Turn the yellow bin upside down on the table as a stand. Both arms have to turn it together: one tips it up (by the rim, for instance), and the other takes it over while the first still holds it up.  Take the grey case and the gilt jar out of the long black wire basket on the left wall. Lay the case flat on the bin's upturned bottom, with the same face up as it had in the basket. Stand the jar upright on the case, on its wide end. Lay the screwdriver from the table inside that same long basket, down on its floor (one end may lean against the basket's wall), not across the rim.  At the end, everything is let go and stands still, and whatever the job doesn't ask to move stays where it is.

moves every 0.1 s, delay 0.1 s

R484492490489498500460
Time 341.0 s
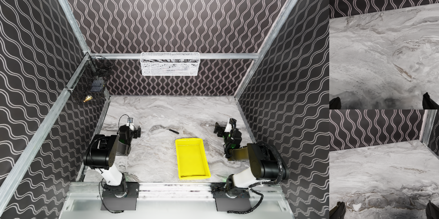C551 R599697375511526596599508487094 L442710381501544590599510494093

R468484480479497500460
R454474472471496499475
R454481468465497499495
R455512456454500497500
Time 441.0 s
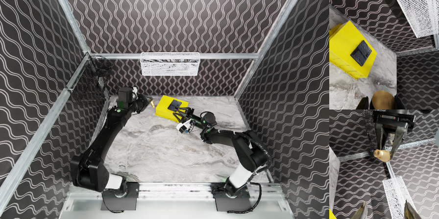C551 R512654372410481538521402500044 L483648384563540567546412509029

R484502500521498491500 L536496501495510469490
R487504501516498493500 L530496502497508475490
R490507500509498495500 L520491503501506482490
R492508501505498496500 L513488504504504488490
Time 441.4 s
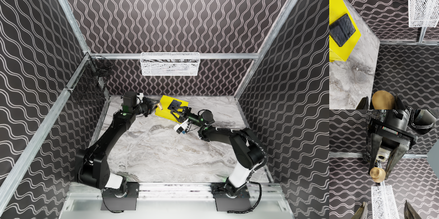C551 R510653372408480534515403483044 L490651383574532559527405517029

R493507500502498497500 L507488505505503492490
R494506501 L506491505506502494490
R494506501 L505493505506501495490
R494507501 L504493505506501495490
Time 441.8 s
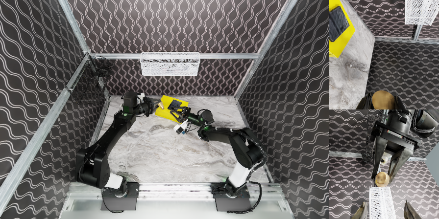C551 R509653372408480532514403479044 L492649383577527558522404517029

R495507501 L504494505505501496490
R497506501 L503493504505501497490
R499504501 L502491503506501498490
R499502501 L501492502505500499490
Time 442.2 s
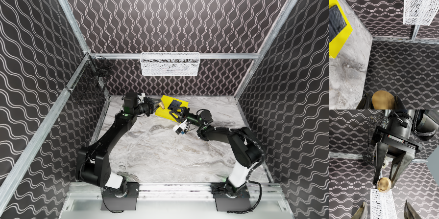C551 R508654372407481531513403480044 L493650384578525558519403516029

L501494501503500500490
L500497500
hold
hold
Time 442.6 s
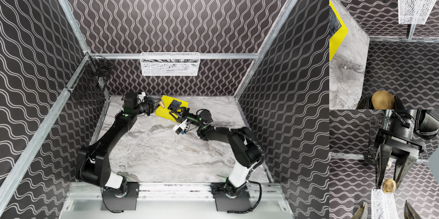C551 R508655372407482531513403480044 L493648384578522558518403513029

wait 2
R489496505502499501500
R478492509504498502500
R473490510504499502500
R477492508
R483494508
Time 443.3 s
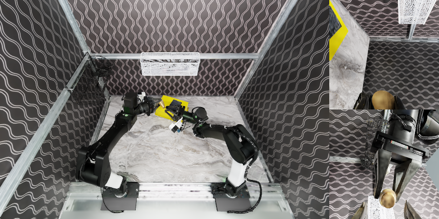C551 R499652374406479527515404477044 L493648384578522558519403513029

R486495510
R492499509
R497501508 L500498500
R501502506499503500468 L500497500
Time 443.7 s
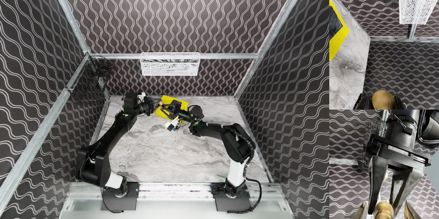C551 R496651375406479527515404477044 L493649384578523558519403513029

R502501506499502500468 L500497500
R502500505500502500482 L500496500
R502499504500502500493 L500497500
R502499504500502500493 L500497500
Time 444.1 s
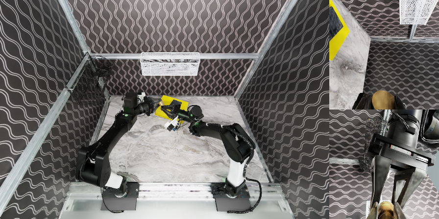C551 R495651375406479527515404477019 L493648385578523558519403513029

R502499504500502500493 L500497500
R502500504 L500498500
R502500503 L500498500
R501500502
hold
hold
R501501502
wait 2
L501499499500501499522
L501499499500501499522
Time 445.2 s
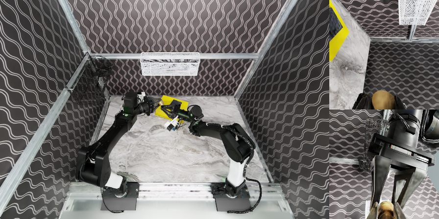C551 R495651376406479528514404477019 L493648385578523559519403513032

L501499499500500499515
R499499496
R499498495501497501490
R499498495501497501490
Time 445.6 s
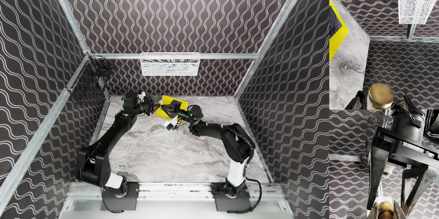C551 R496652377407480531513403478019 L493648384578523558518403513050

R500498495501497501504 L485498503501499501500
R499498495501497501500 L470496506502499502500
R499498496501498501490 L456498496504494512500
R500499497 L449500485507489522500
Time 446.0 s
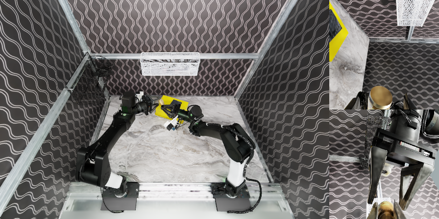C551 R495651376407479529514404477019 L488647386577522560519403512050

R516505501494503502504 L452504471508487530500
R533512505487506504500 L452510469508484535500
R534514515478512507490 L449524471504481537500
R530501525474516511490 L444536475501479538500
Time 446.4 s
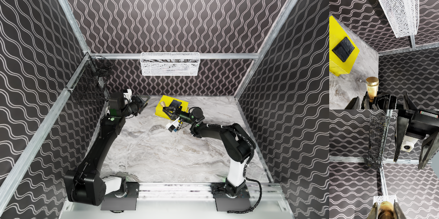C551 R499657377407482533514402486019 L475638377562527573540408500050

R521487530473519514504 L447541478498480536500
R519488533470521514500 L451538481498481533500
R519494535467522513490 L460533486497485527500
R518497537466522513490 L467530489497488522500
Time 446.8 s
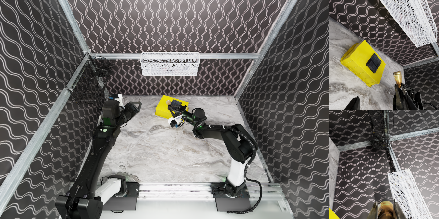C551 R506660385416485552523403510019 L462641369539536585564423503050

R517496537466522513504 L477527495495492516500
R516496535466522513500 L484525498494494511500
R517498534465522513490 L489523500494496507500
R517500532465521512490 L492522500494497505500
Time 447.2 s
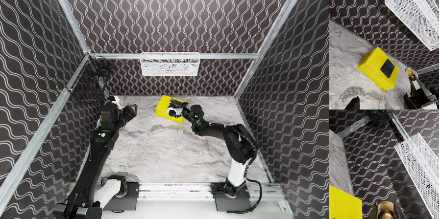C551 R510662396430497571538414534019 L457642367528538588573432506050

R518502531464521512504 L494521500494498504500
R518505531464521512500 L494521500494498504500
R519511531463522511490 L495517500494498503500
R519519531461522510490 L497512500496499502500
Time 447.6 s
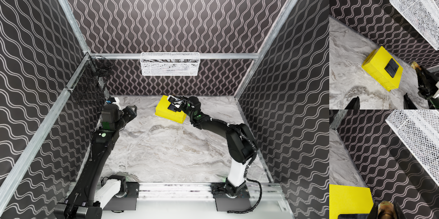C551 R513658407444514582558437551019 L455646367525542587575435509050

R519530530459521509504 L498507501
R522536529458521508500 L499504501
R523539527458521508490 L500502501
R522539523458521508490
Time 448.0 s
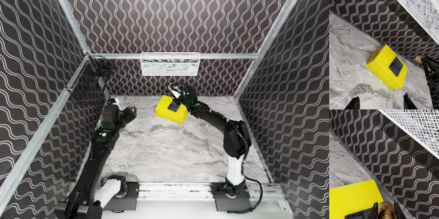C551 R515661419456537582574463556019 L454648367524544587576436511050

R515548517459520508504
R510556511459519507500
R505561502465516504500
R503560495470513502490
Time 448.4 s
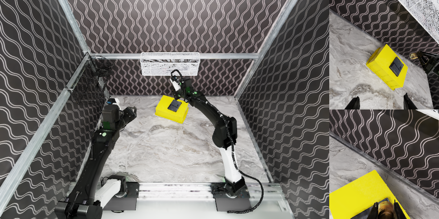C551 R515671428464557574586490550019 L454648367524544587576436511050

R505549489477510500490
R503532491484508500504
R504515493490505500500
R505505496495503499490
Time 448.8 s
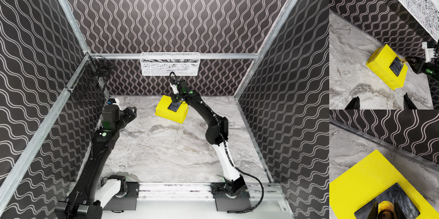C551 R516683427469569565590500544019 L454648367524544586576436511050

R505502496497502499490
R504502496498501498504
R503502496
R503502496
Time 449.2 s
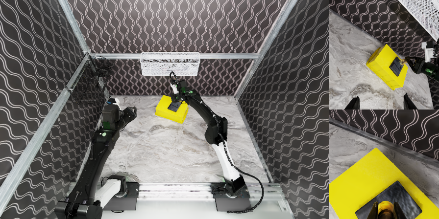C551 R516683426469571564591501542019 L454648367524544586576436511050

R503501497499501498490
R503500498
R502499499500500499504
R501498499
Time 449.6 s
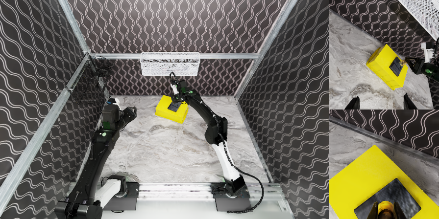C551 R517684426471572563591501542019 L454648367524544586576436511050

R501498499500500500490
R501498499
R501498500500500500504
R500497500
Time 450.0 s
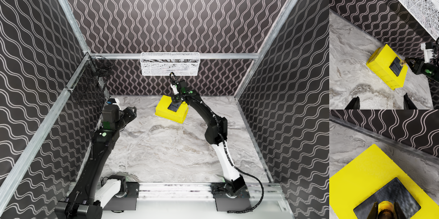C551 R517685426471572563591500542019 L454648367524544586576436511050

R500496500501500500490
R499495501
R500495501501500501504
R500506500
